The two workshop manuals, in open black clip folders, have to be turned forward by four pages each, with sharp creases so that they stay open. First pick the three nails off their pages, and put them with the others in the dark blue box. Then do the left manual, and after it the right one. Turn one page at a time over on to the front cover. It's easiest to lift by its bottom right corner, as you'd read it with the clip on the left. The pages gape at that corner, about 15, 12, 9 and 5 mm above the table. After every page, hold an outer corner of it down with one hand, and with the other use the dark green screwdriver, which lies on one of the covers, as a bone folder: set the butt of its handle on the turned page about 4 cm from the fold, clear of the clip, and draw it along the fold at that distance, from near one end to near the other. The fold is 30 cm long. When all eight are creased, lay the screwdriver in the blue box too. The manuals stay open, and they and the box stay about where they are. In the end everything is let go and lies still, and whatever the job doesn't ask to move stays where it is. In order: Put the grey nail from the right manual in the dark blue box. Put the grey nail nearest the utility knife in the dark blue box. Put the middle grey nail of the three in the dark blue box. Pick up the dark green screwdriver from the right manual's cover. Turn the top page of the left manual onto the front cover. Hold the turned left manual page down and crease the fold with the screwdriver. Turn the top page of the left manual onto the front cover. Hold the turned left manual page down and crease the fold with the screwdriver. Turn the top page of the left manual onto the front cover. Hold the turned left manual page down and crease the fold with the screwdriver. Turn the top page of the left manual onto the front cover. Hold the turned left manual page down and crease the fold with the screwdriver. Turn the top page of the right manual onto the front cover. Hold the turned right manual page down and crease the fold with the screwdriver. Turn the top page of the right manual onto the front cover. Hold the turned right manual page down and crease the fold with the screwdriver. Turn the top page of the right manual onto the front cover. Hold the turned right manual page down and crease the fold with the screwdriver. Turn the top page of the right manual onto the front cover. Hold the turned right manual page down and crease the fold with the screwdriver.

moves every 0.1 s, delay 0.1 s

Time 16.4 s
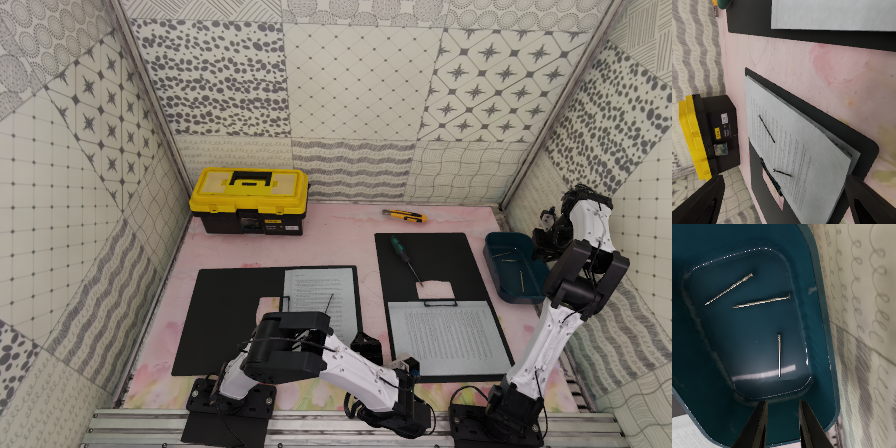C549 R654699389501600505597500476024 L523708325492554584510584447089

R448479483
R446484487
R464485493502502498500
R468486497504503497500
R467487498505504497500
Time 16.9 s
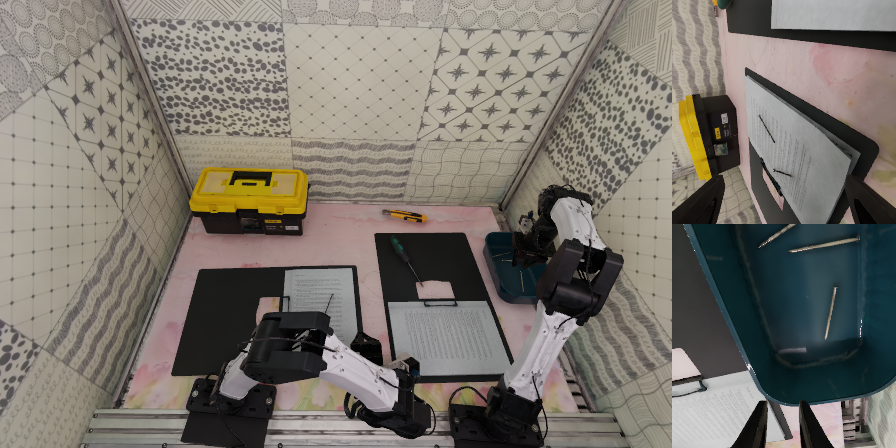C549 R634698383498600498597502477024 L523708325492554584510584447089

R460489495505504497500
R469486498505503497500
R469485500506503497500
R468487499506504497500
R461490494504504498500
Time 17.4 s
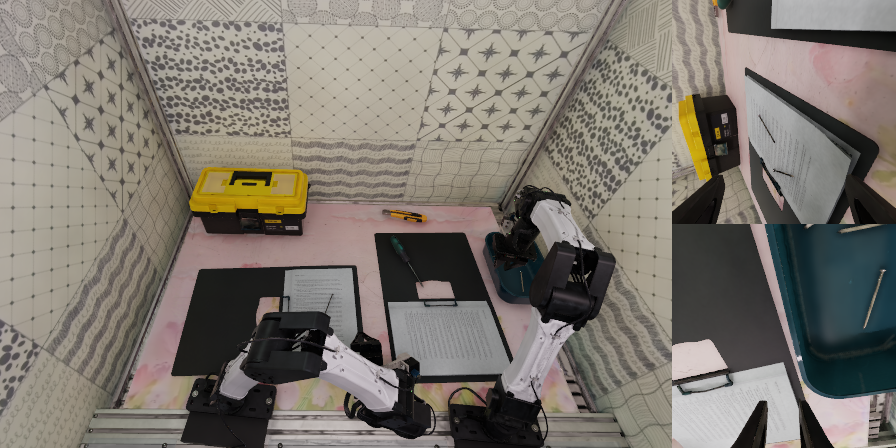C549 R621699381498600499597502476024 L523708325492554584510584447089

R468489497504503498500
R468488498505504498500
R467490497505505498500
R460491493504505498500
R468489496505503498500
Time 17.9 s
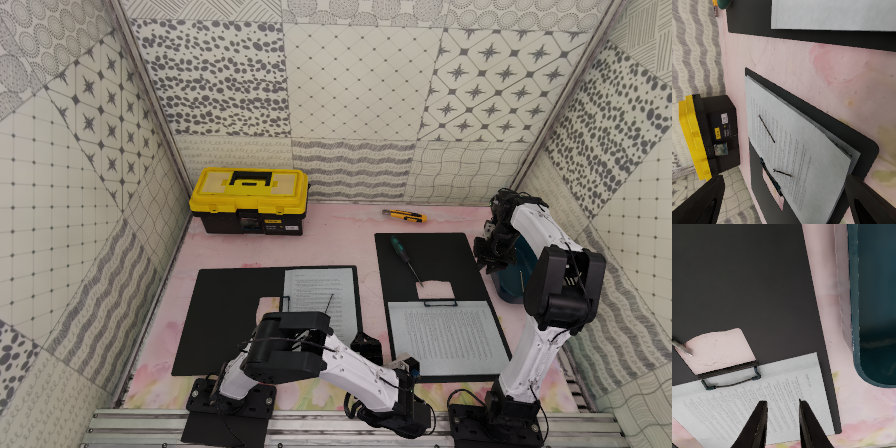C549 R606700378498600497597501476024 L523708325492554584510584447089

R468489497505503498500
R467490497505504498500
R461491495504505498500
R468490495504504498500
R469490495505504498500
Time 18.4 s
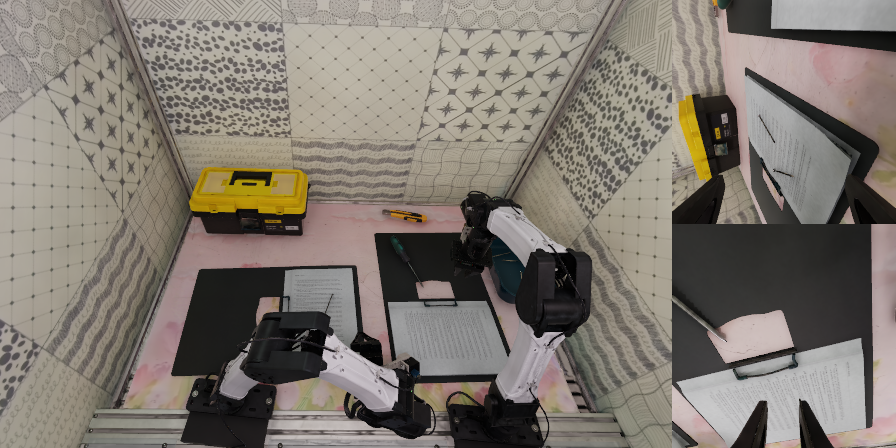C549 R590701376498600497597501477024 L523708325492554584510584447089

R468490495505505499500
R462491494505505499500
R469490496505504499500
R469491495504504499500
R468491495504505499500
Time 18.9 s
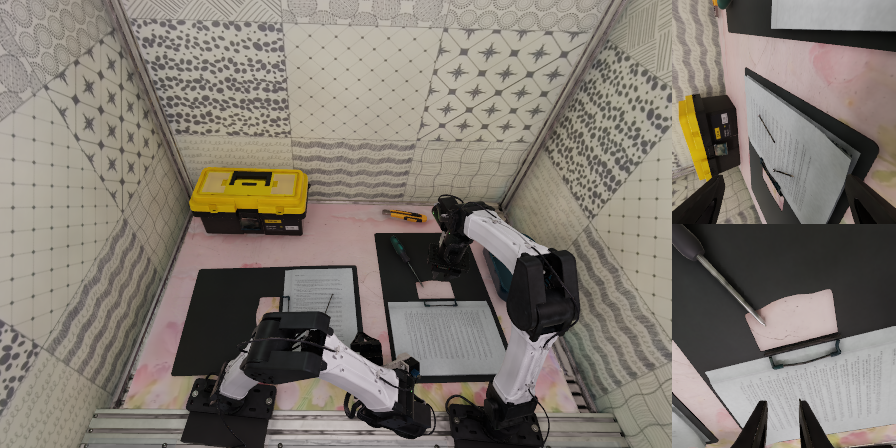C549 R577702374498600497597501475024 L523708325492554584510584447089

R462492494504505499500
R469493496504503499500
R469494498504504499500
R466495499504505499500
R460496499503505499500
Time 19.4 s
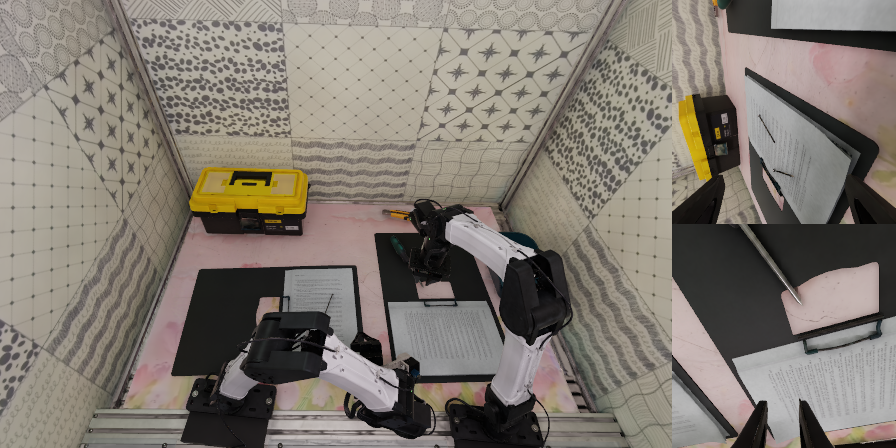C549 R564702370498600497596501473024 L523708325492554584510584447089

R467495500503503499500
R467495500504504499500
R466495499504505499500
R459496498504504499500
R467496499503503499500
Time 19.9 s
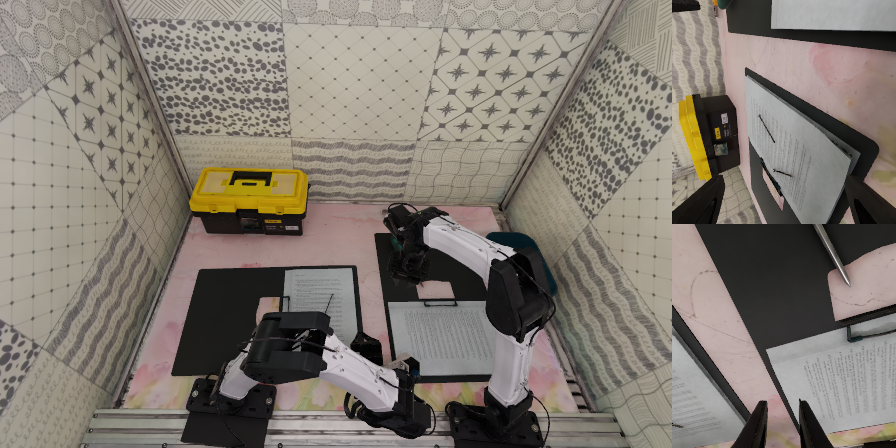C549 R548703368498600498596502473024 L523708325492554584510584447089

R469496498503504499500
R468495498503505499500
R461495497502504499500
R468495496502503498500
R468497494502503498500
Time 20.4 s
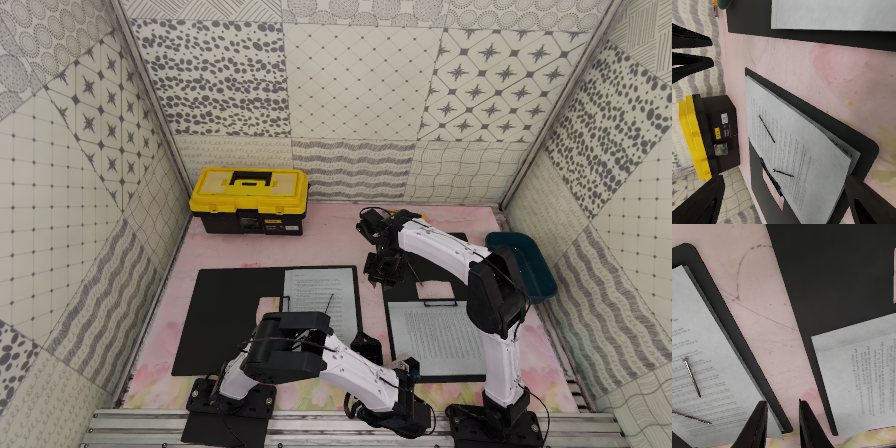C549 R533705367497600499596503473024 L523708325492554584510584447089

R469497493501504498500
R462496494502504498500
R470496495502503498500
R470496492502503498500
R470496493501504498500
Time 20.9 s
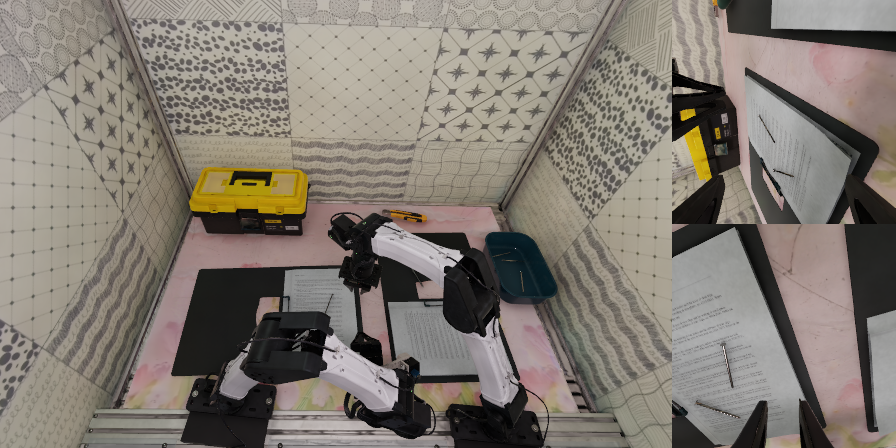C549 R519706364497600498596503472024 L523708325492554584510584447089

R462496494502504498500
R471497493501503498500
R475502490501503497500
R479504491500503497500
R476504494501503498500
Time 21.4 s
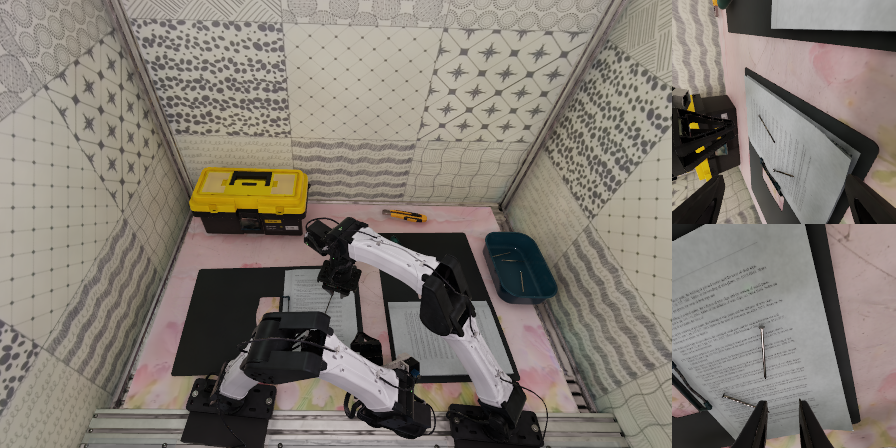C549 R506708363496600498595503470024 L523708325492554584510584447089

R483503495501502498500
R492506494501502497500
R499507496501502497500
R500508499502502498500
R500511499502501498500
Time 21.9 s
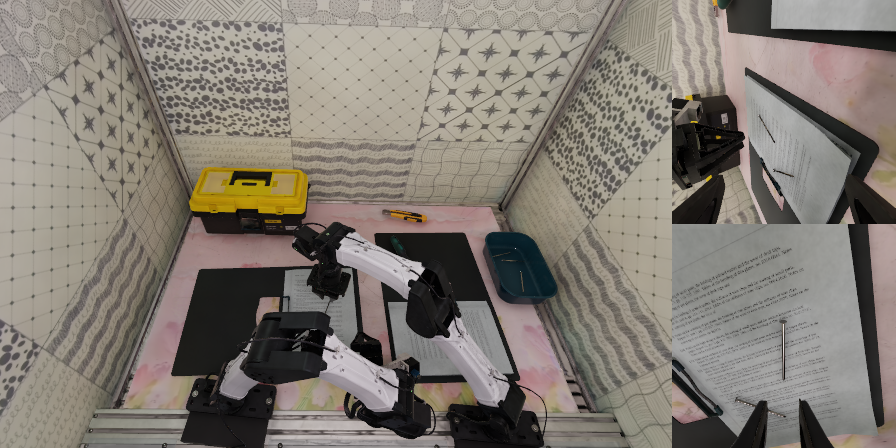C549 R501712362497600498595502469024 L523708325492554584510584447089

R500511499
R498507500503501499500
R497506501503501499500
R497506501503501500500
R498506500
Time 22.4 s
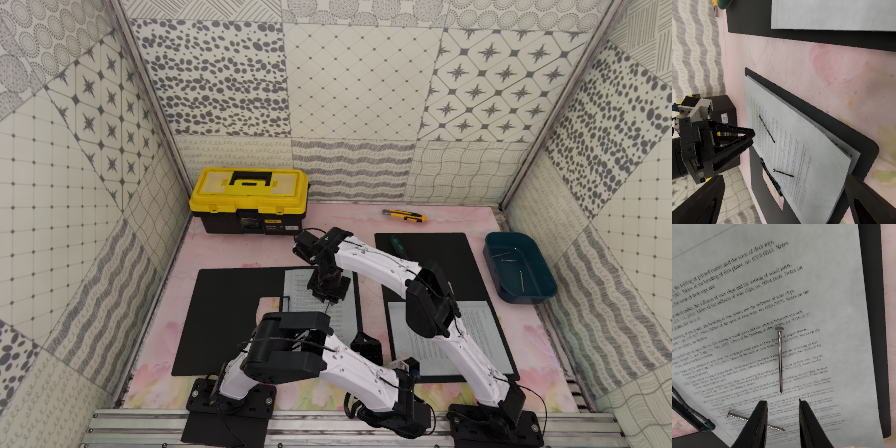C549 R501717362497600497595502469024 L523708325492554584510584447088

R499505499
R498499500
R497496500503500499500
R498496500
R499496499
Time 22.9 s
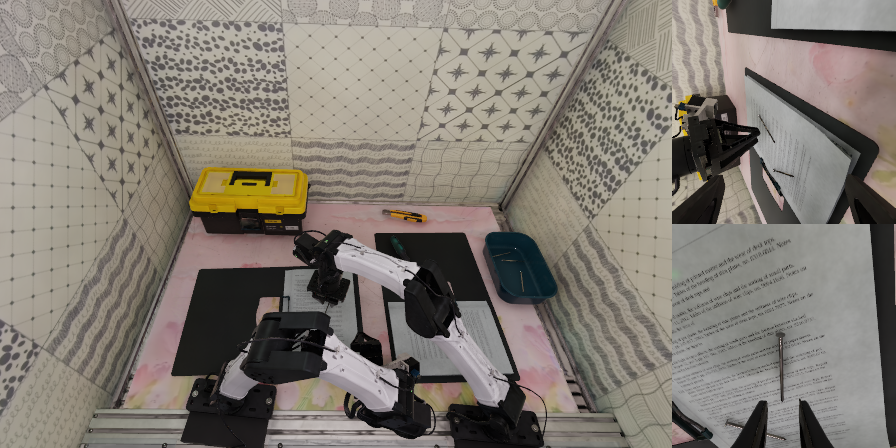C549 R501718361497600497595502469024 L523708325492554584510584447089

R499496500
R500497501
R501497502
R501498502
hold
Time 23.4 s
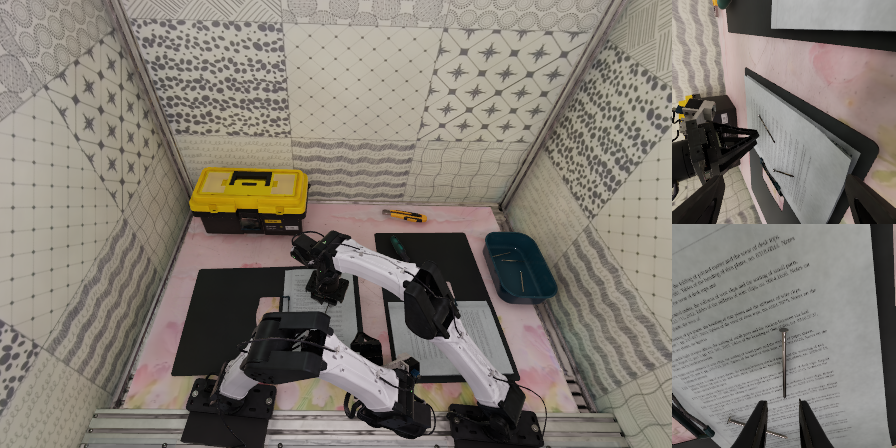C549 R500717361498600499595501469024 L523708325492554584510584447089

hold
hold
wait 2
R501508504500500500495
R502513507500500500495
R502516509
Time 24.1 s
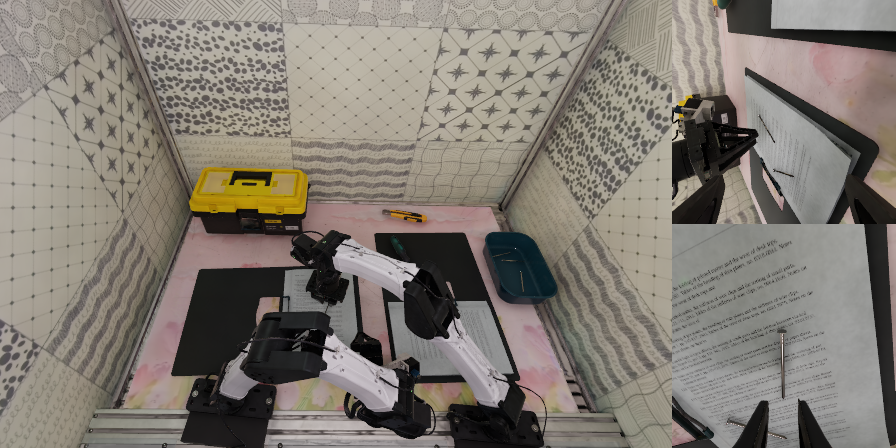C549 R500718362499600500595501468020 L523708325492554584510584447088

R502514507
R503514507
R504513507
R505514508
R505514507
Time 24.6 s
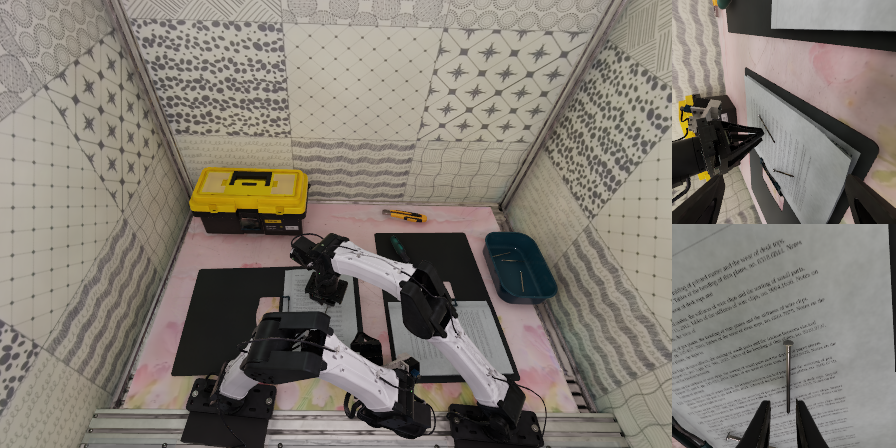C549 R500721363498600500595501468020 L523708325492554584510584447088

R505514506
R504514504
R504513504
R503511504
R503508504
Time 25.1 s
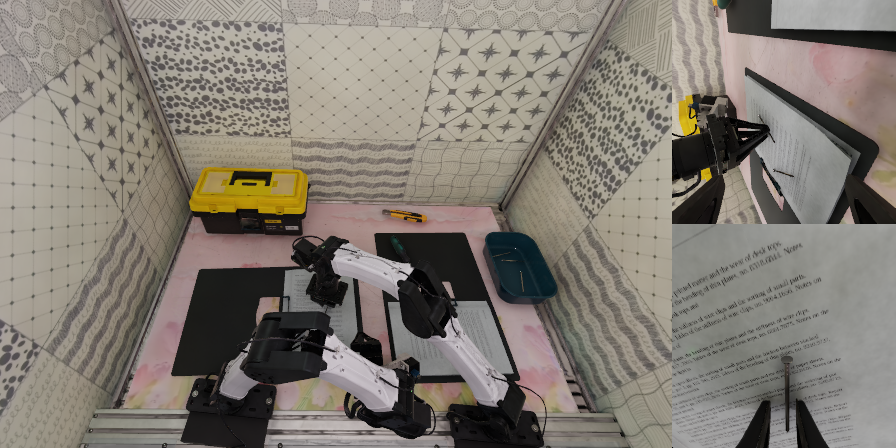C549 R500724363499600500595501468020 L523708325492554584510584447088

R504507504499499500495
R504506503499500500495
R504506503499500500495
R504505503500500500495
R504505503499500500495
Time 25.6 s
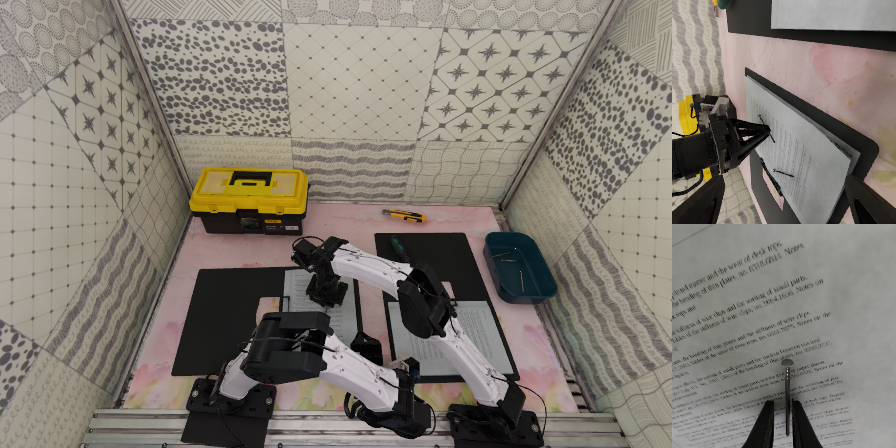C549 R500725363499600500595501468013 L523708325492554584510584447088

R504505502499500500495
R504505502500500500495
R503505501500500500495
R502505501
R501505501
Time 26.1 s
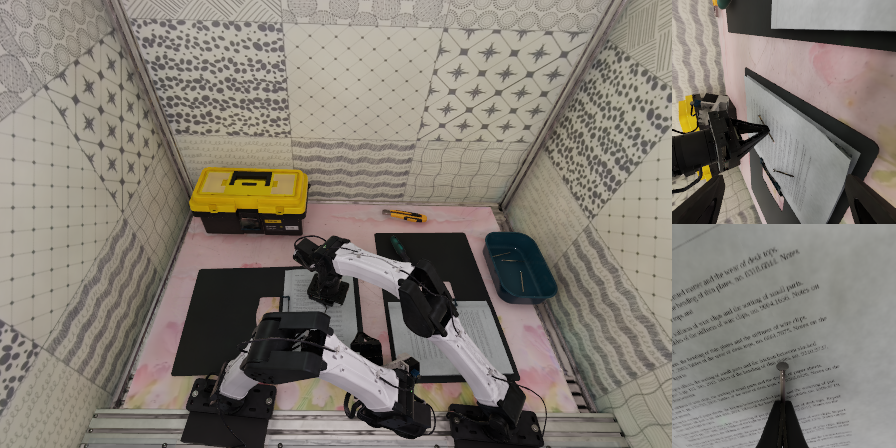C549 R501725364498600499595502468002 L523708325492554584510584447088

R501505501
R501505501
R501505501
R502505501
R501505501
R501505501
R502505501
R501505501
R501505501
R501505501
R502485501
R502466501
R513455503
R524449505
R540459503
R545461504501498500500
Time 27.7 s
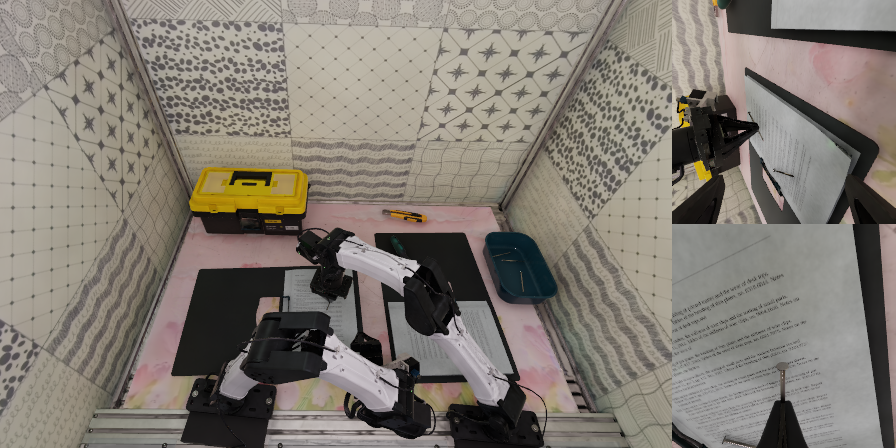C549 R507718365500600497595499468002 L523708325492554584510584447088

R544464505503498502500
R526469506504497504500
R524473507505497504500
R526476508505496504500
R535476507504497503500
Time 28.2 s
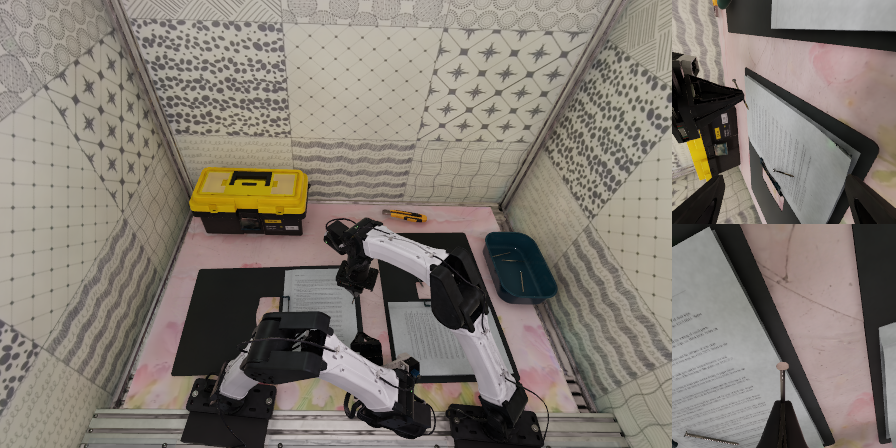C549 R523714366502600496595496468002 L523708325492554584510584447088

R528474509505498504500
R527472510506498504500
R529474509506496504500
R535476507505496503500
R528476508505497503500
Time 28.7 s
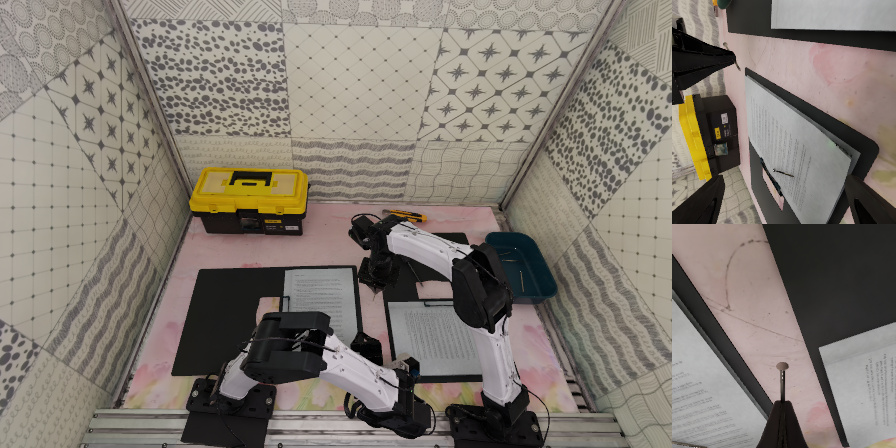C549 R539711369502600496595497469002 L523708325492554584510584447088

R528476509505497503500
R530477508505496503500
R536478506505496503500
R530478506505497503500
R528477508505497503500
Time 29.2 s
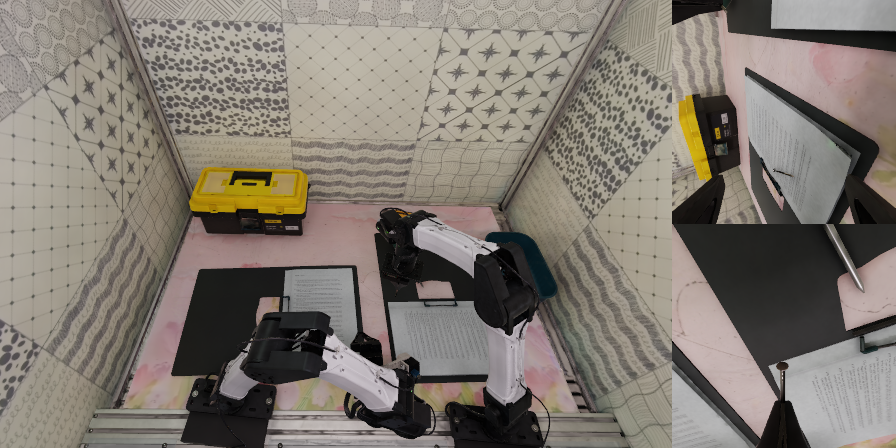C549 R554709372502600496595497468002 L523708325492554584510584447088

R529477508505496503500
R536478507505496502500
R530479505504497502500
R529478506505496502500
R530479506505495502500
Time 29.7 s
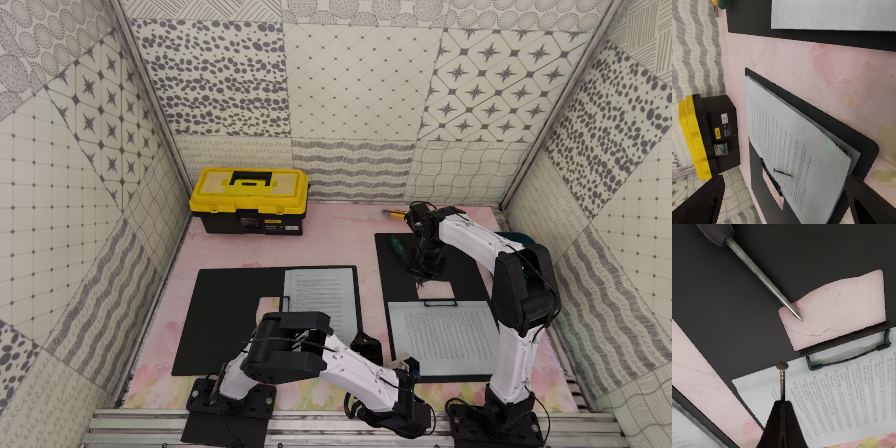C549 R568707375501600498595499469002 L523708325492554584510584447088

R536479505504496501500
R530479505504497502500
R530479505504496501500
R531479503504495501500
R536478504504495501500
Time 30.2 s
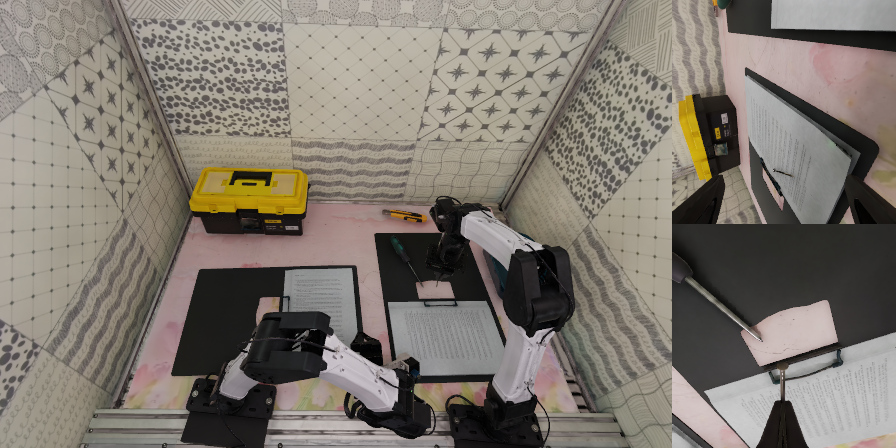C549 R582705377501600498595499470002 L523708325492554584510584447088

R530479503504497501500
R529479503504496501500
R530478504504495501500
R535476506504495501500
R529475507505497501500
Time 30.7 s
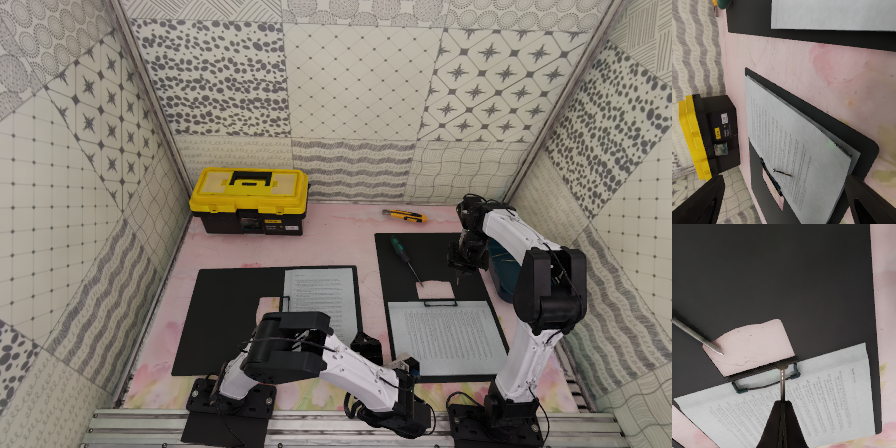C549 R598704378501600498596499471002 L523708325492554584510584447088

R528476509505496501500
R529479508504495501500
R535479509503495501500
R529483508503496501500
R528486507502496501500
